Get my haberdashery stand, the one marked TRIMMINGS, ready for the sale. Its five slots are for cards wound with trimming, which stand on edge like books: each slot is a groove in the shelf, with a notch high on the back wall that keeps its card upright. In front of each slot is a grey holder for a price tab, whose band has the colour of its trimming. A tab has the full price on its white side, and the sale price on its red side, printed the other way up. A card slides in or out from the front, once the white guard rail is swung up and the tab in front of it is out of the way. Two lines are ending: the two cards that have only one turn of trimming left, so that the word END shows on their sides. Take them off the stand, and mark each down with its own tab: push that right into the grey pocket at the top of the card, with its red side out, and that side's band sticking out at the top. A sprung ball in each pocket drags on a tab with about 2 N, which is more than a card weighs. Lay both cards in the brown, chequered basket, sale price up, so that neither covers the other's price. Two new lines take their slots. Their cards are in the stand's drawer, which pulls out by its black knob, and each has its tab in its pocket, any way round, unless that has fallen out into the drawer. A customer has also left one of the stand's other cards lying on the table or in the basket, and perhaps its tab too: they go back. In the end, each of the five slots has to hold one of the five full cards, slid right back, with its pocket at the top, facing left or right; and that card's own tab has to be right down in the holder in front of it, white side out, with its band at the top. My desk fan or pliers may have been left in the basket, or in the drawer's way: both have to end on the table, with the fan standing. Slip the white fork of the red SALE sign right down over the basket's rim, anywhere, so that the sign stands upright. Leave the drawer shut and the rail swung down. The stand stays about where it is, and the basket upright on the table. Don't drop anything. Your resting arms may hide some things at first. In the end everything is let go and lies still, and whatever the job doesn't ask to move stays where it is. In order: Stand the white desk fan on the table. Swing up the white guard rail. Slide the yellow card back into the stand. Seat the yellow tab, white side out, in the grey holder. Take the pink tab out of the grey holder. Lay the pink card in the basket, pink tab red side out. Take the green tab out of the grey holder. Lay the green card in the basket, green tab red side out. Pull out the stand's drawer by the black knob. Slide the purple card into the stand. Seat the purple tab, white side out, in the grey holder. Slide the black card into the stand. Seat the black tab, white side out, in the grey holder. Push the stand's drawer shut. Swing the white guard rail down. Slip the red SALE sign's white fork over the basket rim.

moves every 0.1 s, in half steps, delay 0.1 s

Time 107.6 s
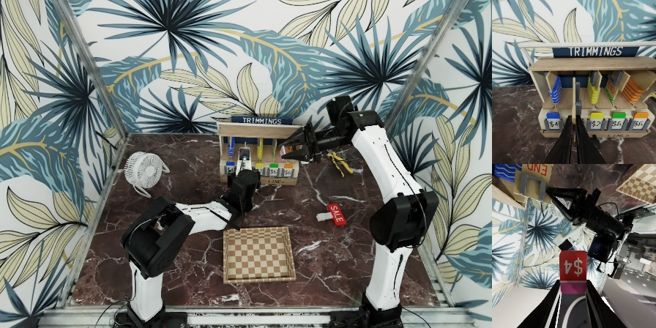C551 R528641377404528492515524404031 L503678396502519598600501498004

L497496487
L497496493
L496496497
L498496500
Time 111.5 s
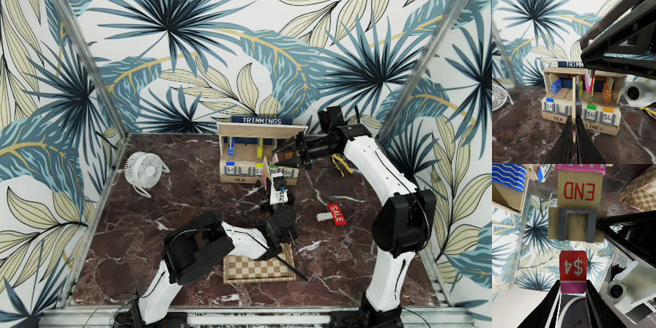C551 R524650377404526491516529406031 L522672374479499598598500521004

R500508502
R500506502
R500504502
hold
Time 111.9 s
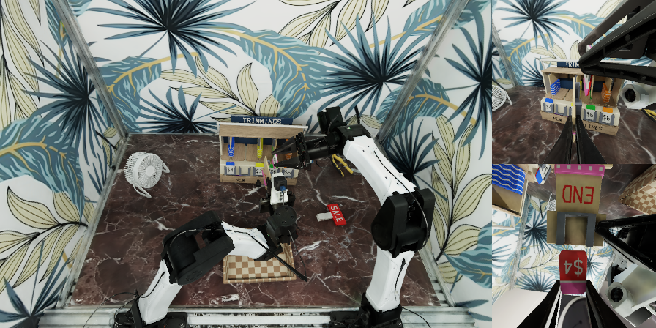C551 R524651377404526491517528405031 L523672374479499598598500521004

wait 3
R498496500
R494496501502502502490
R488494498504500503490
R485492495
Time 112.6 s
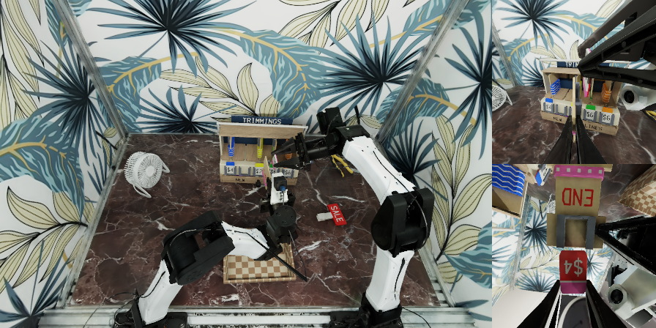C551 R524652377404526491517527405031 L523672374479499598598500521004

R486480491508500502490
R490478490508500502490
R490476488508500502490
R492472488510500502490
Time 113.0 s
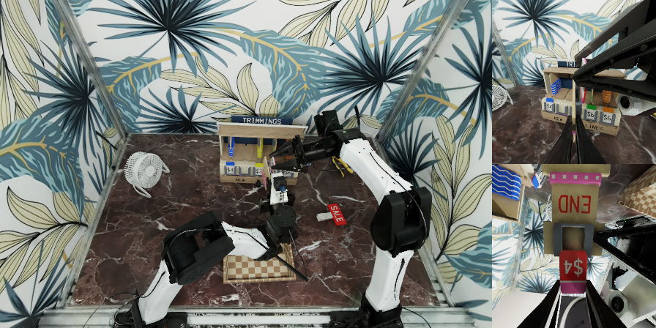C551 R523654378404526490516525405031 L522672374478499598598500522004

R492472488510500502490
R492472488510498502490
R492472488508498502490
R494472489508498502490
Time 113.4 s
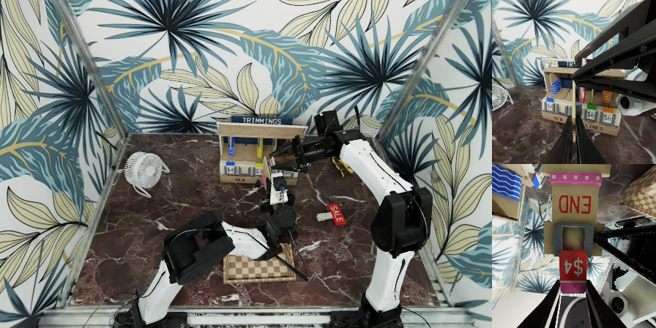C551 R523654378404526491516526405031 L522672374478499598598500522004

R494474489508498502490
R496476491505498503490
R495482493 L504502501
R496490497 L504502501
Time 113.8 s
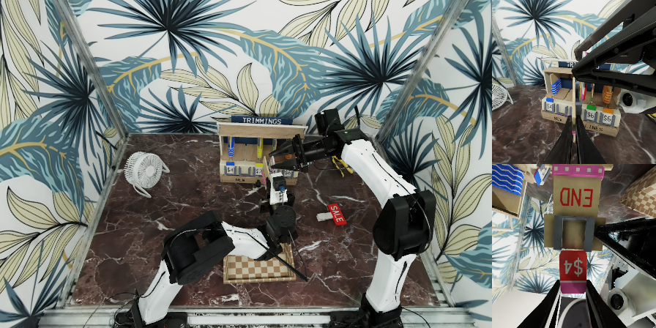C551 R522651376404527492516529406031 L522672374478499598598499522004

hold
R511504515 L494500499
R511506515 L492500500
R511506515 L492500498
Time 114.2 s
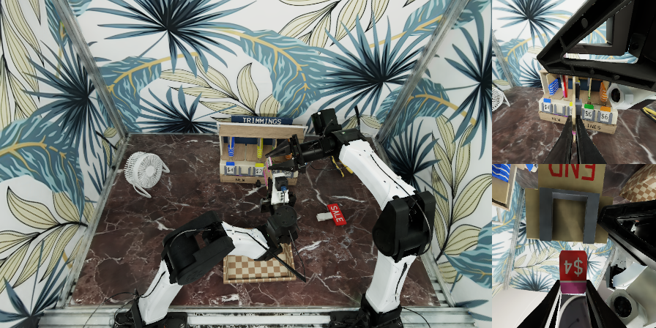C551 R520650374404525489519529406031 L524672374481499598598501519004

R510506512 L492500498
R504506509 L492500498
R501508504 L492500498
R500510502 L494498499
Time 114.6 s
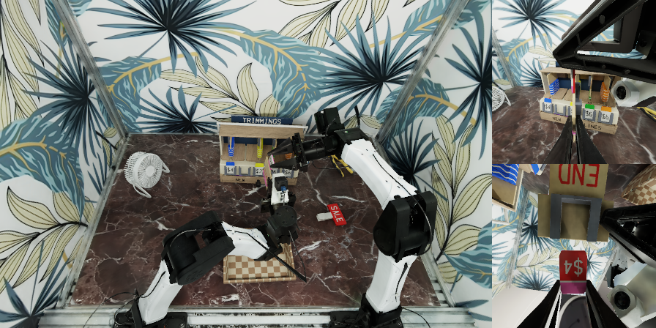C551 R521649375404525490517530406031 L523672374480499598598501520004

R500510502 L496498499
R500510502
R500510502
R500510502
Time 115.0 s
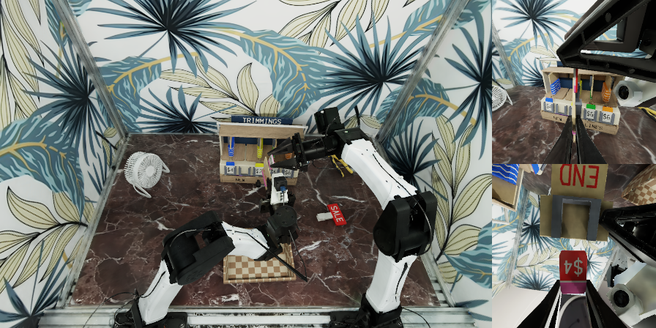C551 R521649375404525491517530406031 L523672374479499598598500521004

R500510502
R500510502
R500510502
R500508502
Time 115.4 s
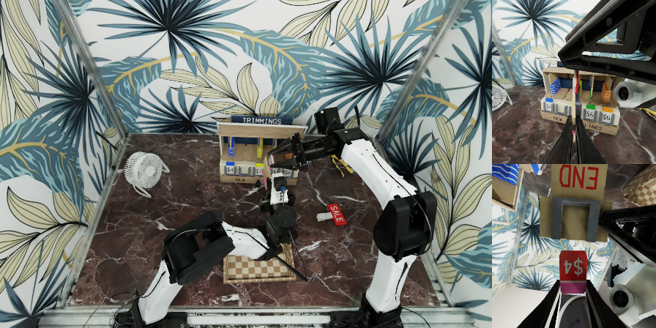C551 R521649375404525490517530406031 L523672374479499598598500521004

R500506500
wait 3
R502504500
R504506503498498502490
R504506503
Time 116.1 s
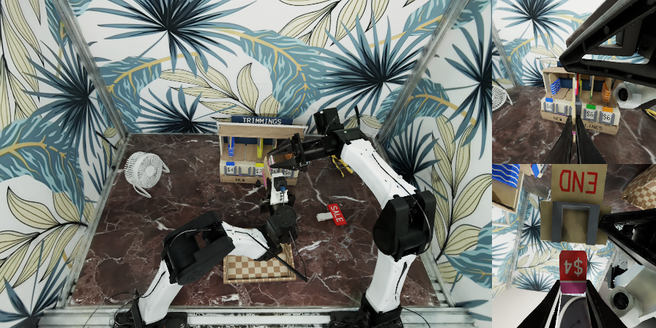C551 R521650376404526491517529406031 L522672374479499598598500521004

R504502503
R502494500
R502488498
R502486498
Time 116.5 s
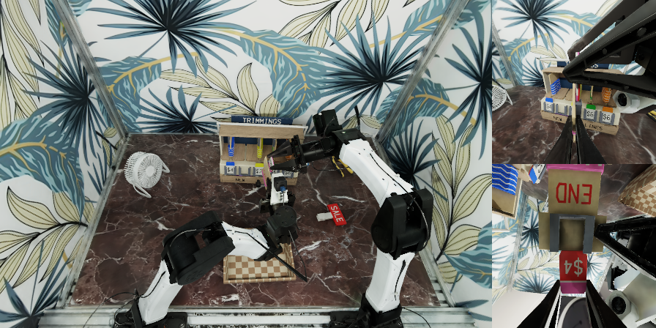C551 R521653376404526490518527405031 L522672374479499598598500521004

R502486498
R502486498
R500486498
R498488498
R498492498
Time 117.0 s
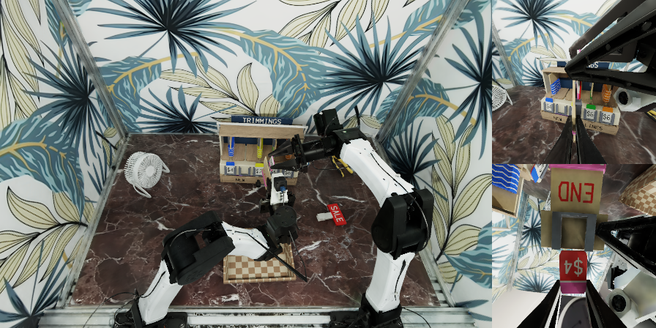C551 R522652376404526490517528406031 L522672374479499598598500521004

R500494498
R500496498
hold
hold
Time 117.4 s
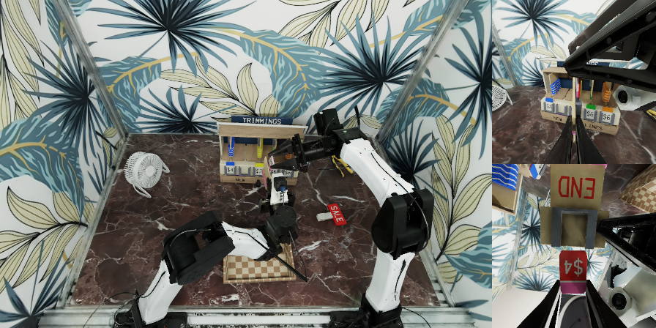C551 R522651376404525490518528406031 L522672374479499598598500521004

hold
R500504502
R499510504498500500490
R499516506496500497490
R498524508495502497490 L500498500500502498497
R500534512493502493490 L500496500
R499544516492504490490 L502492500503502495497
R498552518490504490490 L502490502503502495497
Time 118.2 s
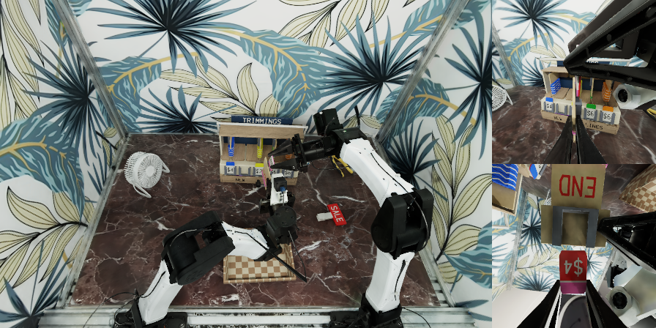C551 R521652376404525489518527406031 L522673374479499598598501521004

R498552518490504490490 L502490502503502495497
R499552516489504492490 L502492502
R499550516489504492490 L500492502
R500544512491504492490 L500492502
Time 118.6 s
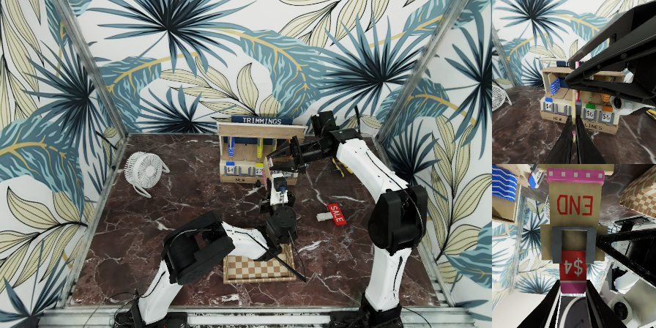C551 R521656378404526488518525405031 L523673374480499598598500520004

R499548514490504490490 L500490502
R499554514490504490490 L502490502
R499554514490504490490 L500490502
R499554514490504490490 L502490502
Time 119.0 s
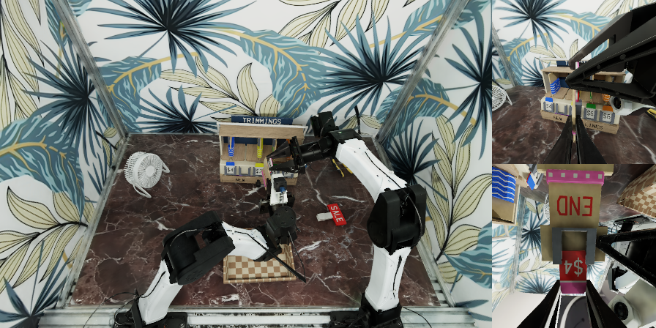C551 R521656378404525488518524405031 L522673374480499598598501520004

R499556514490504488490 L502490500
R498550512490502490490 L502492500500500498497
R496544509491502492490 L502496500500500500497
R496544509491502492490 L502496500
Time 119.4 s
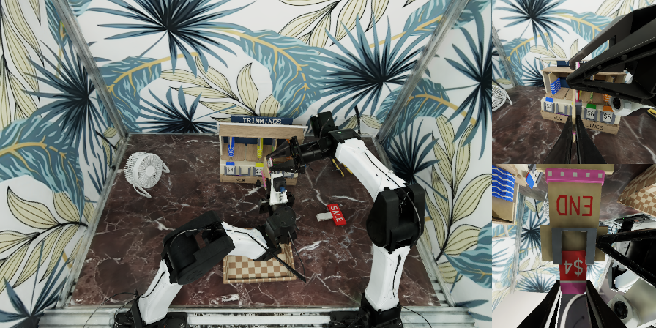C551 R521656378404524487519524405031 L522673374479499598598501521004

R498544510491502492490 L504496499
R498544510491502492490 L502496498
R498544510491502492490 L502496498
R496544507492504490490 L502496498
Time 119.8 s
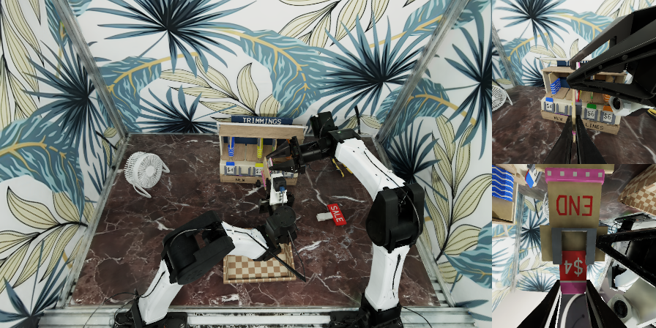C551 R521656378404523486519523405031 L522673374479499598598501521004

R496544509492504490490 L504496499
R498544510494504491490 L502496498
R500542510494504491490 L502494498
R501536506496504491490 L504494499
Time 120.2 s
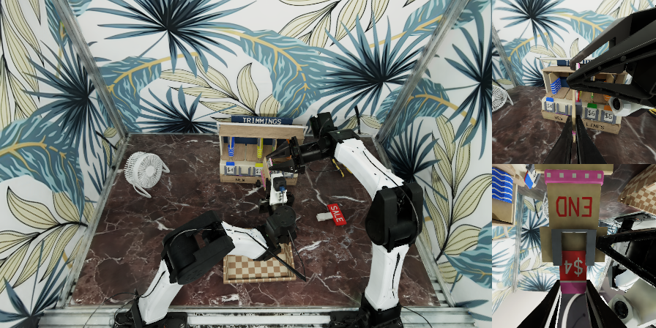C551 R521658379404523486519522404031 L522673374479499598598502521004

R502520502497504493490 L502494498
L500494498
R502496498 L500492498
R502496498 L500492500
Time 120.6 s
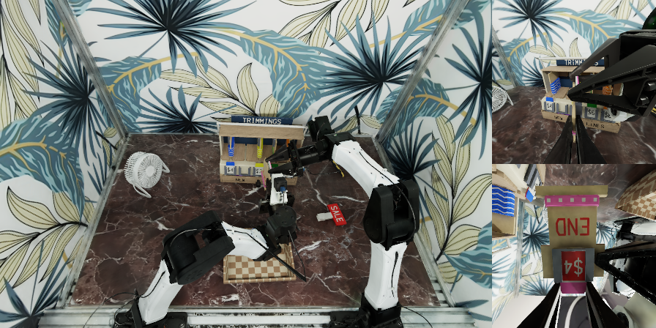C551 R521662380404524487518519404031 L522674374480500598598503520004

R502496498 L500492500
R502496498 L500492500
R500496498 L500492498
L500492500
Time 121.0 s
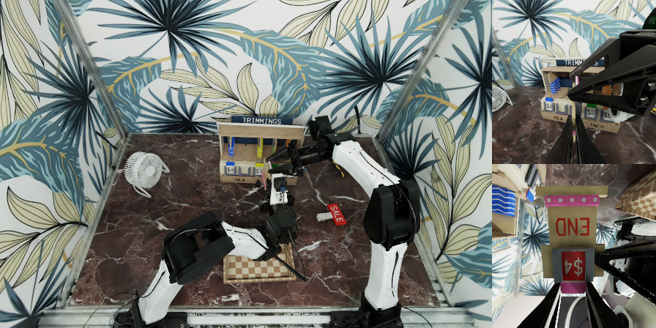C551 R521662380404525487518519404031 L522674374480500598598502520004

L500494500
L500496500
L500496500
L500496500
L500496500
L500496500
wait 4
L500498500500500500521
L500498500500500500521
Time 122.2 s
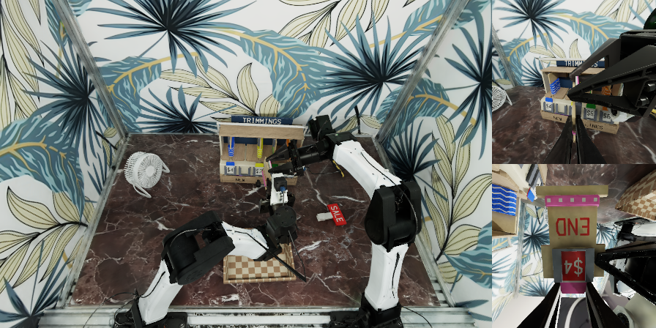C551 R521662380404527488517520404031 L523673374480499598598501520006

L498502502500500502516
R497484495500494508490 L494526501493500513500
R497480495500494510490 L493536505490500516500
R495480495500494510490 L493536503490500516500
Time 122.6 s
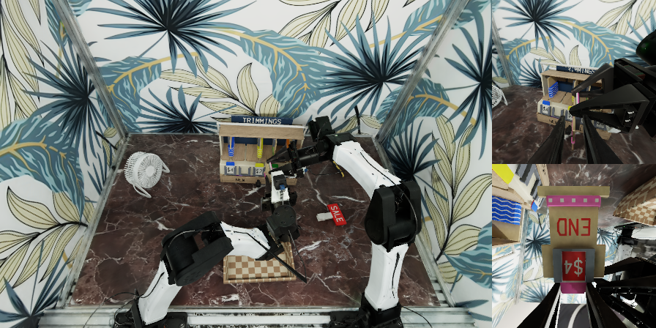C551 R522664380405531490516518403031 L524668374480497598598493520024

R495478493502494511490 L496534501491500514500
R497476495504494509490 L498526502494500511500
R494480507507496506490 L500520492495500505500
R494488519508496502490 L502518480
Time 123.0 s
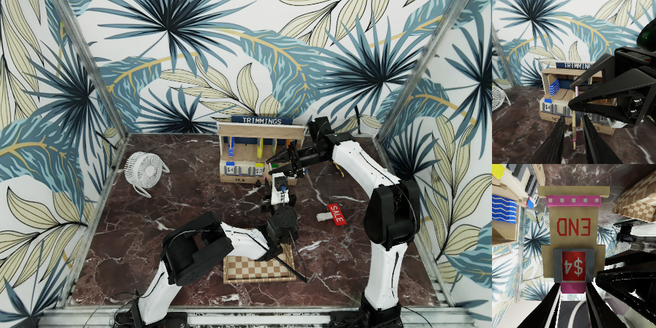C551 R521663380405528488518517403031 L523671373480499598598499520024

R496500518 L484530466490510500500
R498508510 L464538456486518497500
R506522483504492491490 L446534477480524496500
R510528463511486484490 L443524509479528492500
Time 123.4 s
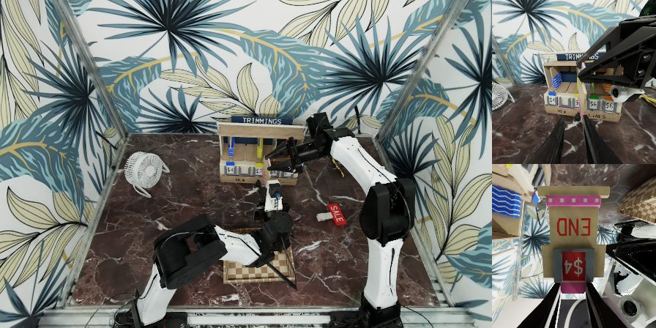C551 R521662382405528486520520404031 L517677368487506599599505513024

R510532459516482481490 L454522527479526492500
R512538453517480477490 L457526552478522496521
R510542451520480473490 L469526561480520498521
R513544448520478471490 L473524570482520500511
